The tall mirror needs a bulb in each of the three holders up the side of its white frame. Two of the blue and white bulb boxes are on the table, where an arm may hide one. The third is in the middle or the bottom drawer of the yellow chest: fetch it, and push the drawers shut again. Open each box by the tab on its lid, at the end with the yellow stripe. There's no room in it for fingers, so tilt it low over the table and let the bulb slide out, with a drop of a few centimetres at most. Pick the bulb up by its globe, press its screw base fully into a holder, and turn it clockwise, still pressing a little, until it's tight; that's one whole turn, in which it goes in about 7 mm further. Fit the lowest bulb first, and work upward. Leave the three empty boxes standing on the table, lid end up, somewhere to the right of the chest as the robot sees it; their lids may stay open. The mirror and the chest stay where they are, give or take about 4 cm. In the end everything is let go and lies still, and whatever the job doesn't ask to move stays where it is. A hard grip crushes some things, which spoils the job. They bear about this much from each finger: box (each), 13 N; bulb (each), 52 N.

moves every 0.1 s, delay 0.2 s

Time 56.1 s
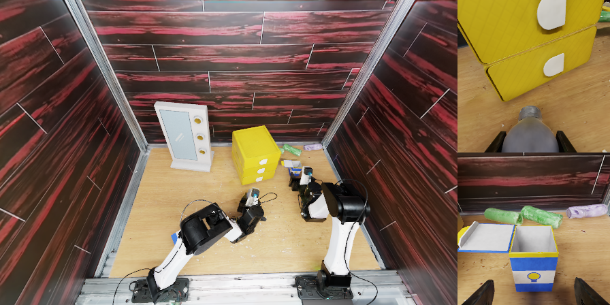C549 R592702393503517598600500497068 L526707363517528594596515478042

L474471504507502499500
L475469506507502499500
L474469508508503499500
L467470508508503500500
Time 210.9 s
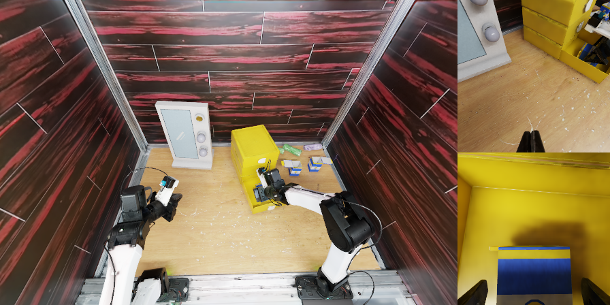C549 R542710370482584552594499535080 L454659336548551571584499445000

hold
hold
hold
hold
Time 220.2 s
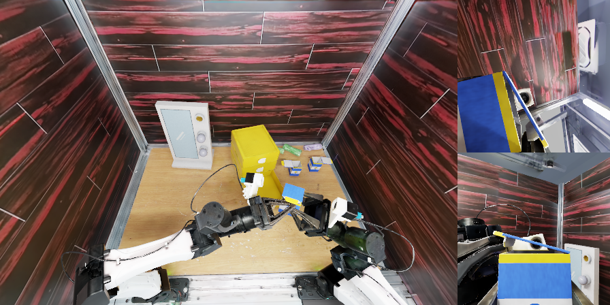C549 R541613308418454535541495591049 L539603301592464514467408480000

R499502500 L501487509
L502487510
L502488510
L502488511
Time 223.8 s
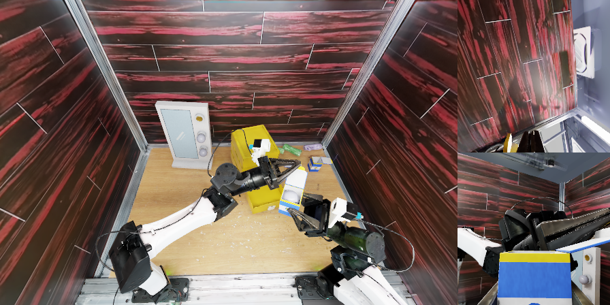C549 R541614308418455534541495591049 L546597327591462514465409480000

L502505500
L502504500
L501504500
L501503500
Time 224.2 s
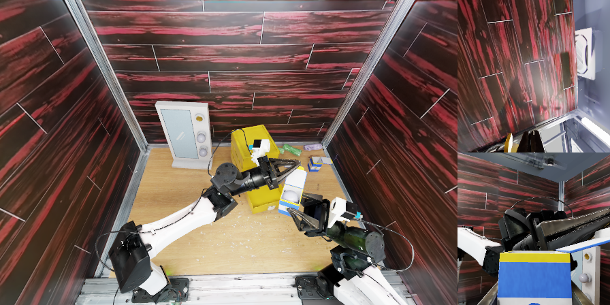C549 R541614308418455535541496591049 L546597328591462515465408481000

L501503500
L502502499
L502502499
L501502499
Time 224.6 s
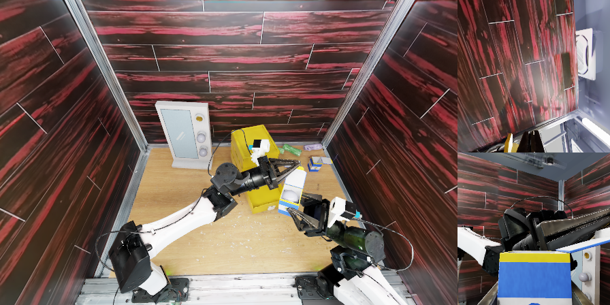C549 R541614309418456535541496591049 L546598328592463515466408481000

L501501499
L502501499
L501501499
L501501499
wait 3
L496500497
L491499496
R502506500499501496500 L482497492
R504512501498503492500 L474492489
R506523503495505485500 L471488487507500502500
R506535506492507479500 L469480485514500502500
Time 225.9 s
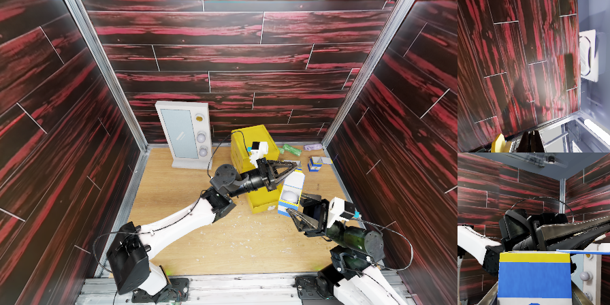C549 R541615308417457535541495591049 L544603328593467516470406484000

R505546510488506474500 L469476483520500501500
R503557512485506472500 L468474482524499500500
R503566513482504470500 L470479480526499499500
R504570510481503470500 L473484480527499499500
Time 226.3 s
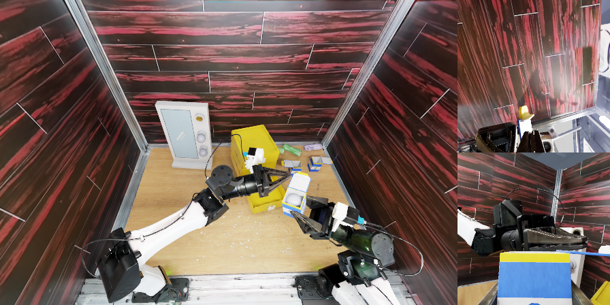C549 R545620309415472544549485586049 L541609325597479512482404480000

R507570507483502471500 L476488481527499499500
R507570504483501472500 L478489483527498498500
R505560501485499479500 L480480486523498495500
R506559500485499480500 L481480488523498494500
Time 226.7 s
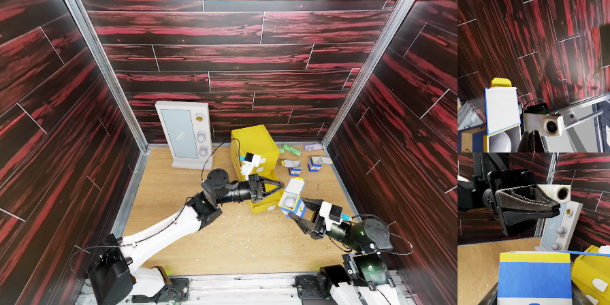C549 R548635313414499551551478584049 L538619320599489506491406466000

R508558499486498480500 L482480488524498494500
R508552498487498482500 L482479488523498494500
R509553496487497482500 L483480488523498494500
R509554493488496482500 L485480488523498494500
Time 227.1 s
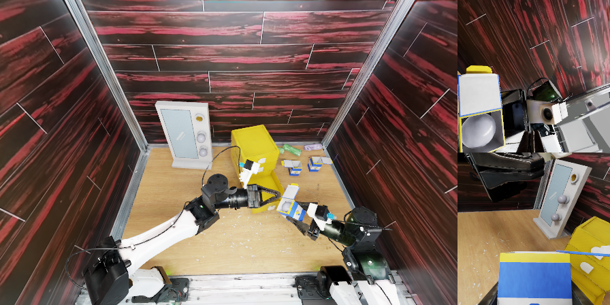C549 R551651317418521553548475584049 L537628317600496504498411455000

R510553492488495483500 L486482489523498494500
R512554492488495483500 L487483490522498494500
R514555490487494483500 L488483490523498494500
R514556489487494483500 L489483489523499494500
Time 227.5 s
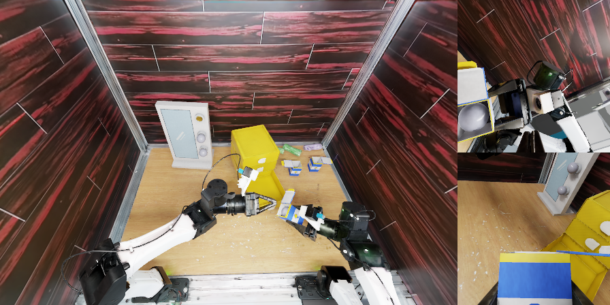C549 R555664319422538549541473587049 L535636315600503503504416446000

R509543486488494488500 L490474492520498492500
R509543483487493489500 L491474493520498492500
R511547481485492490500 L491476493521498492500
R513554481482492489500 L491481492521498493500
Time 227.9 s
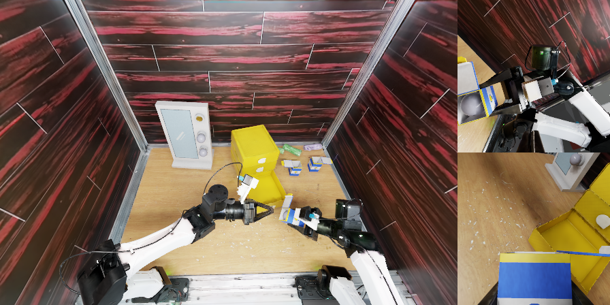C549 R559675320427551545533470589049 L534643312600508501507422438000

R513557477480490489500 L492486493522497494500
R512556474479488489500 L493487494523497494500
R510548473481488491500 L493483497523496493500
R508545471478487491500 L493485498524496494500
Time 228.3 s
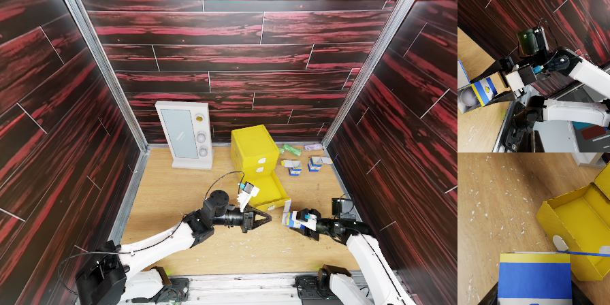C549 R564689321431564534525477594049 L533651308599514499509428431000

R506544470476486492500 L494487497526496495500
R502539471477488492500 L494491496527496496500
R499530474481491492500 L494494497528496497500
R495512479487494487500 L495495499528496497500
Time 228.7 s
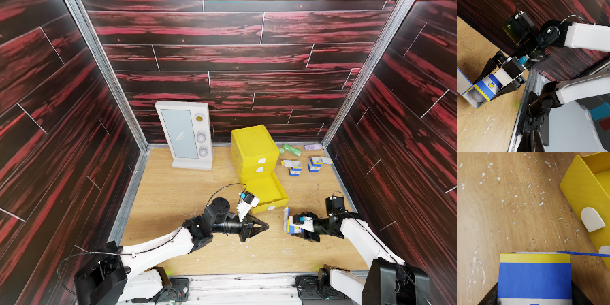C549 R568704318436575515513491599049 L532661305598521500513439422000

R493503481488497482500 L496494500528496497500
R493499481487501478500 L497493501528496496500
R496498482487505475500 L497492502528496496500
R500501481487508476500 L498491503528496496500
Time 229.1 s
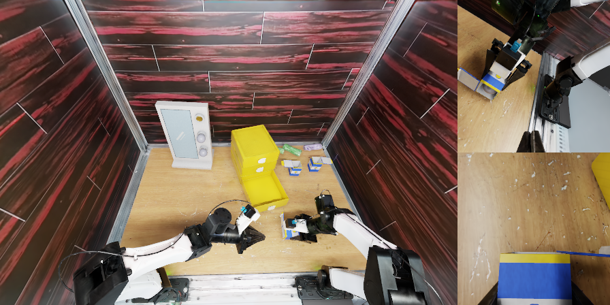C549 R564706318451587509501490600049 L529674299594533502517456412000

R503504480486509477500 L499489504528496495500
R506504479487509478500 L501488505528496495500
R507503479487508479500 L502486507527496494500
R509504477487507483500 L506476511523495490500
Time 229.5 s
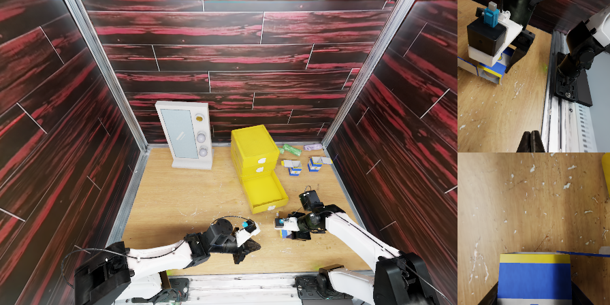C549 R561705319467594510501490599049 L527685295590543505518472406000

R511505476486506485500 L507473513521495489500
R511505476487505486500 L509472514519495489500
R509504476487504487500 L509474513518495489500
R509503476487503488500 L510473512516495489500
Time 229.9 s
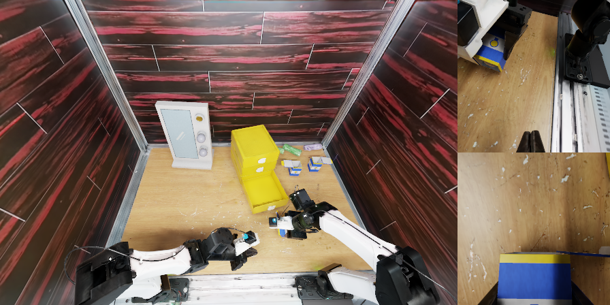C549 R561706319479597510504491599049 L525690293588547509518486403000

R510502476488503489500 L510470513514496488500
R510502476488503486500 L512464514512496486500
R508503475488503483500 L512461515510496485500
R507503476487503480500 L512461514509496485500
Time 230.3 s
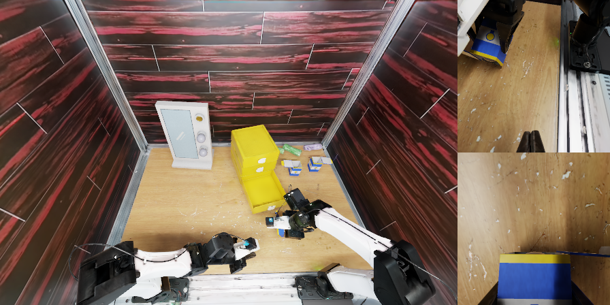C549 R560706320486599510505491599049 L524694293586549512517494402000

R509503476488504478500 L512461514508496485500
R512502477488505477500 L512461513508496485500
R514502476489505476500 L512461513507496485500
R517501477489505480500 L512463512507496486500
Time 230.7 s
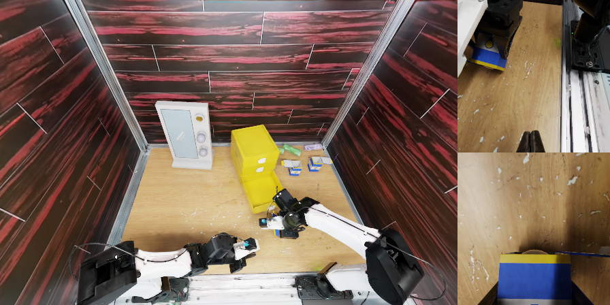C549 R556707319499600508503493600049 L524694293587548514518496402000

R520500476490504484500 L510466509506497487500
R522498477490503488500 L509472507504498489500
R520498476490502489500 L507479505503499492500
R518498477490501490500 L505487503501500496500
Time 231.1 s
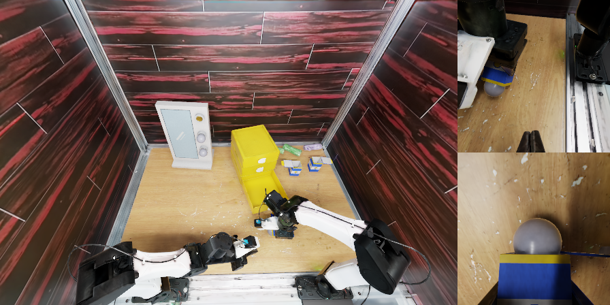C549 R556708319508599507506493600049 L526687296590539519521499402000

R518498477490501491500 L503493502
R517498478490501492500 L502496501
R515499480491501493500
R512499483492500494500 L499502499
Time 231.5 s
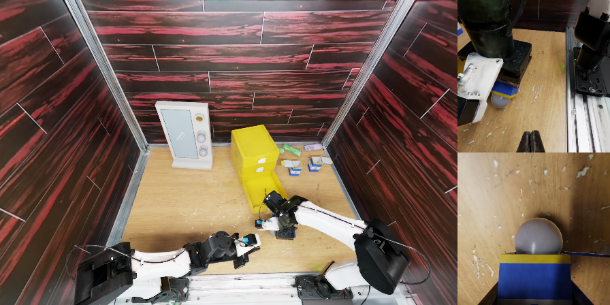C549 R558707317512599504507495600049 L528684296591536519521500402000

R510499487493500495500 L499502499
R507499490495500496500 L499502499
R505500493497500498500 L499503499
R503500496 L499503499
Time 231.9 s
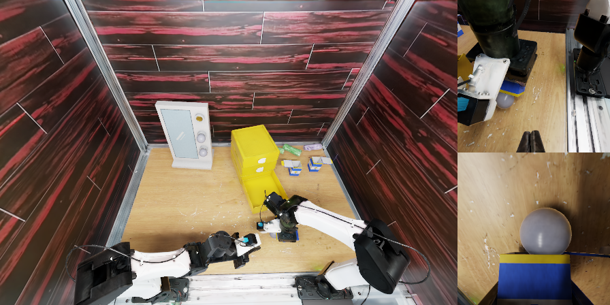C549 R560707315515599499507500600049 L528684296592535519521500402000

L499503499
L500503499
hold
hold
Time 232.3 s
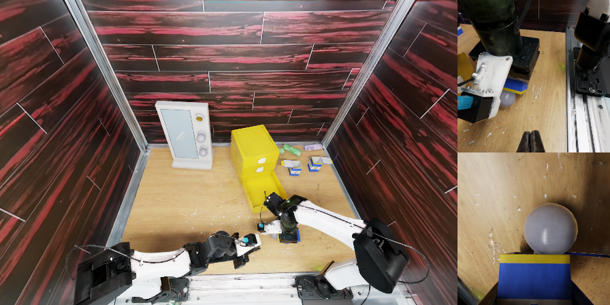C549 R561707314517599497507501600049 L527684296591536519520500402000

hold
R502497500
R505494500
R512494499500500502500
R518496498
R522503497
R522510496499498501500
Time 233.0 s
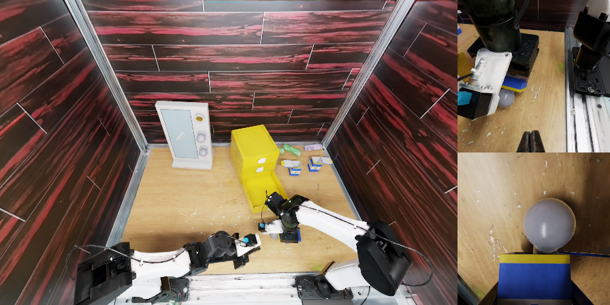C549 R564705314515599499508500600049 L527684296591536518520500402000

R520514497499497501500
R518514501500497502500
R515511503502497503500
R513509504502497503500
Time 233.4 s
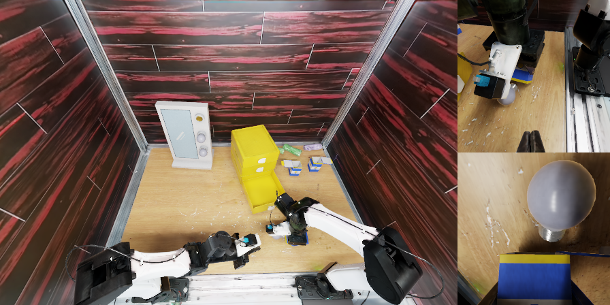C549 R571709311516599496508503600049 L527684296591537518520499402000

R511508504502498502500
R508508503
R508508503
R509507502
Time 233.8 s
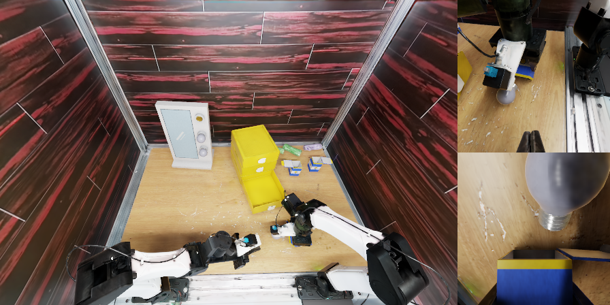C549 R574709312513599497507503600049 L527685296591537518520499402000

R511508502
R512508502
R511507502
R509506502
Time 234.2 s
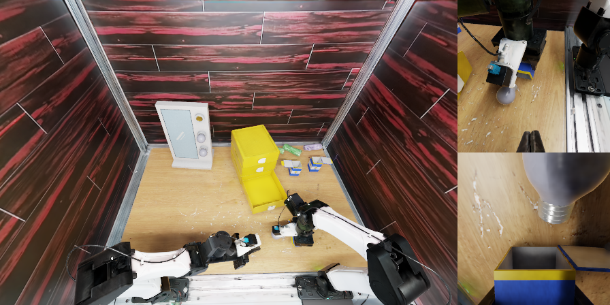C549 R576710312512599497507502600049 L527685296591537518520499402000

R507505501
R505504501
R504504501
R504503501
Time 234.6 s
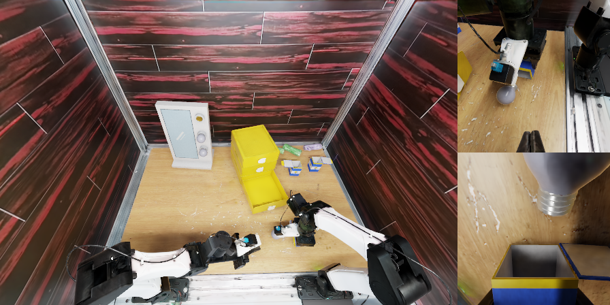C549 R577711312512599497507502600049 L527685296591537518520499402000

R503503501
R503503501
R502502501
hold
hold
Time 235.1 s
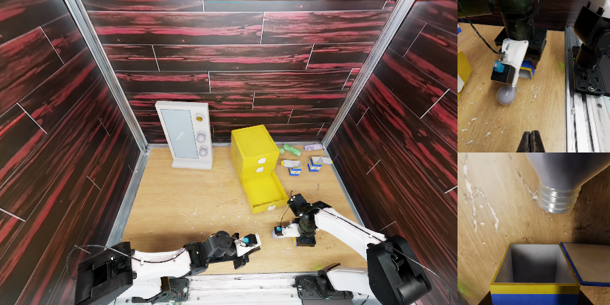C549 R578712312513599497507502600049 L527685296591537518520499402000

hold
hold
hold
hold
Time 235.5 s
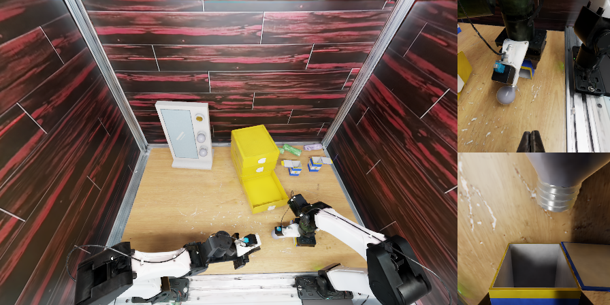C549 R578712312513599498507501600049 L527685296591537518520499402000

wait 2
R501491499 L503505506500502499540
R502483499 L506511512500504498540
R504472499501501502500 L510519521501508497540
R505463501503501503500 L513520525502511495537
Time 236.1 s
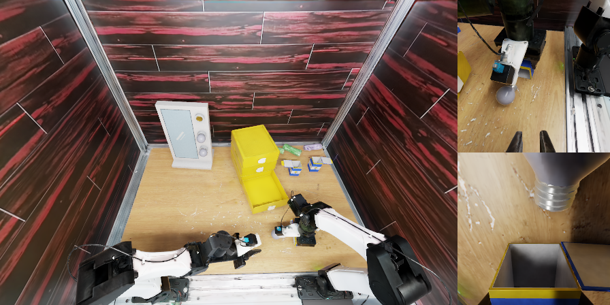C549 R579711312514599497507502600049 L528687298591538518520498402039

R506465503508505507500 L514516527504514493530
R505472503510508511500 L514511526505517491513
R505479507512510514500 L512508524505517491500
R503482512513510516500 L510509521505517491500
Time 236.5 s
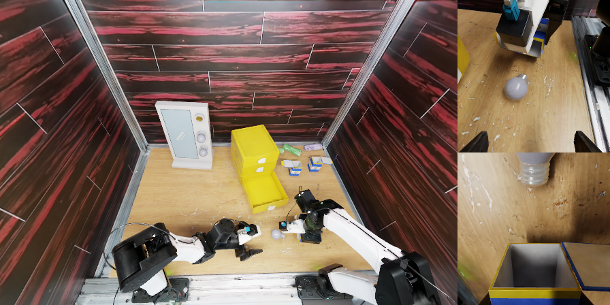C549 R581701314509599506514493599049 L531698309592538511514495401076

R504486519514510517500 L509511515505516493500
R503488526516510517500 L510514511504516494500
R504490533518510517500 L513513504503514495500
R503489539520509517500 L515513500502512496500
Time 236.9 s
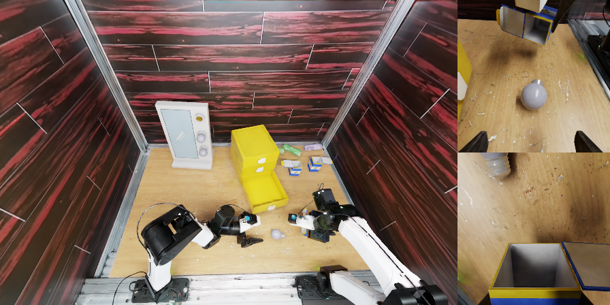C549 R586697318498598519531482593049 L534702318595532501502497400076

R505488545522510517500 L516512495502509497500
R506487550523510516500 L516511493501507498500
R507487554523510516500 L510508493501504499500
R508488556523511516500 L505505491500504500500
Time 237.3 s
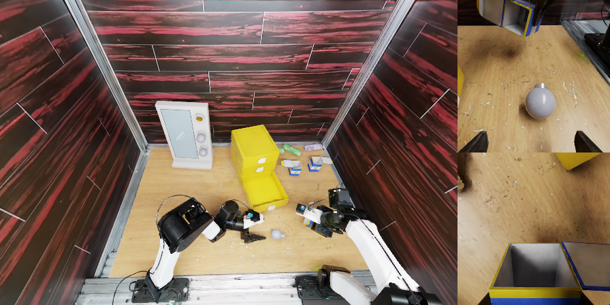C549 R590695327490593535547473584049 L540706321596528494494499400076

R504488545519508512500 L501504492
R504486546519509512500 L499504494
R506485549520510513500 L499505494
R506487542517510511500 L499505493
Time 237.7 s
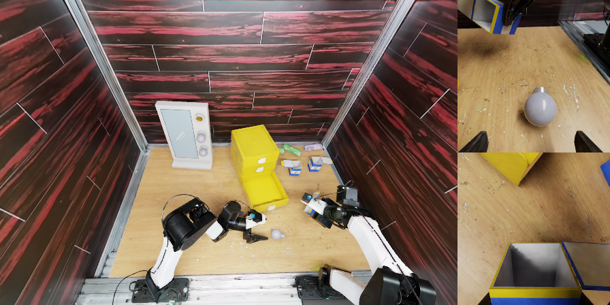C549 R594695339486586550559467574049 L541706320596527493493500400076

R508487545518511512500 L499505494
R509484549520512512500 L499505495
R508485543518510511500 L498505496
R510484545519511511500 L498504497
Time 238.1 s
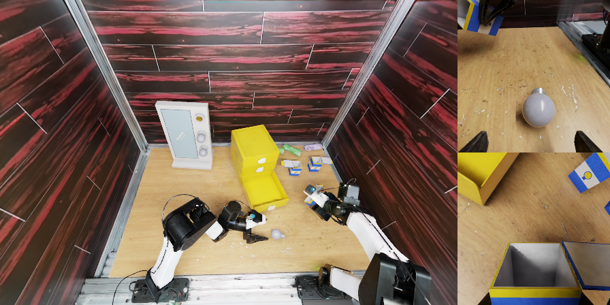C549 R597694350485578561570465562049 L542706320596527492491500400076

R511482549521512512500 L498503498
R509483542519510510500 L498503498
R510483544520512511500 L498503498
R512479547522514512500 L498503498
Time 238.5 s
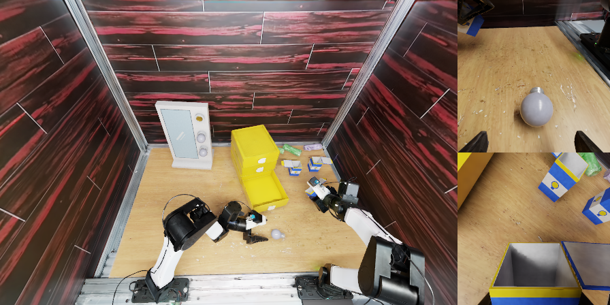C549 R601695361488569572581466547049 L541706319596527491491500400076

R514480553523516513500 L499502499
R515480553524517514500
R516478552525519514500
R515474551527519513500
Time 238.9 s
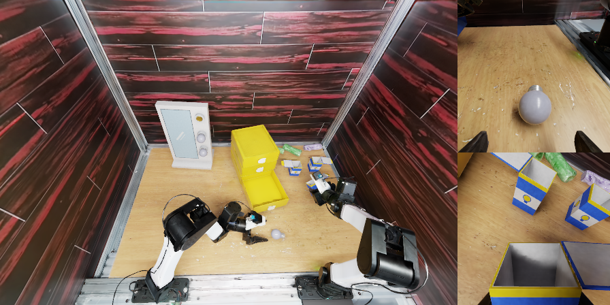C549 R605697370492560579590471532049 L541707319596528491491499400076

R512473547528519513500
R511473544528519513500
R510474539529520514500
R510476534529520514500
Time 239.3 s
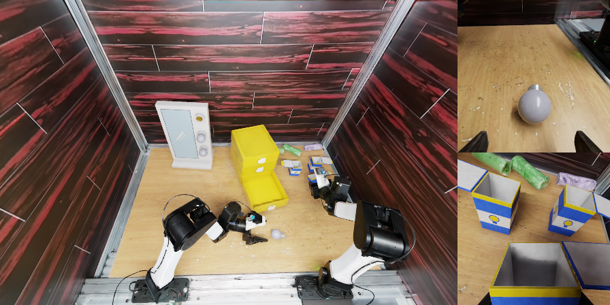C549 R609701382502547588598481508049 L541707319596528491491499400076

R508479528529519514500
R507481522528519514500
R505484516524514510500
R503487511520509506500
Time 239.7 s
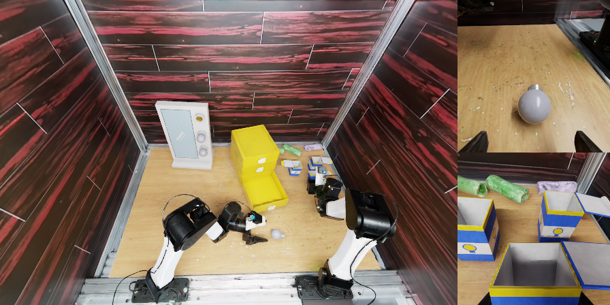C549 R611704387513536592599492489049 L541707319596528491491499400076

R502491508516505503500
R500497506512502502500
R498497504509501501500
R497501501507501501500
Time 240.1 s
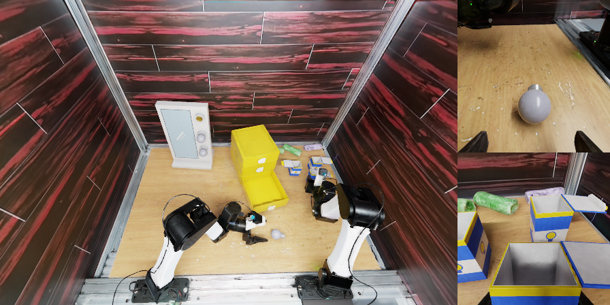C549 R612705389518525595598498482049 L541707319596528491491499400076

R497505498505501501500
R496507497504500501500
R496508494
R495509493
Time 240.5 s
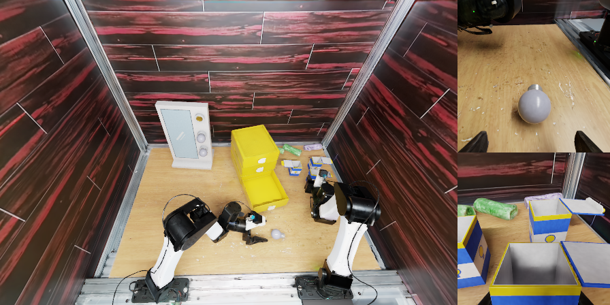C549 R613705389519521596598499481049 L541707319596528491491499400076

R495510491
R494512490
R495512491
R495511494
